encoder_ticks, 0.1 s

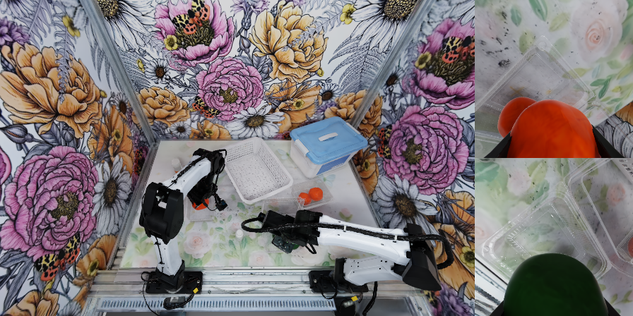R joints 67 78 57 -62 16 8, 139 -101 122, 31 -1 -95, 80 -54 27, 63. L joints -21 107 86 -84 -10 106, 280 227 119, -16 26 -95, -76 58 28, 65. Camera -120 74 891, 64 0 -77, 0 -100 0
2811,2931,2697,1340,2232,2137,63,1811,3269,3031,1097,1931,3248,65

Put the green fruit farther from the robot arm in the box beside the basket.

2813,2930,2700,1341,2233,2137,58,1811,3268,3034,1098,1932,3249,60
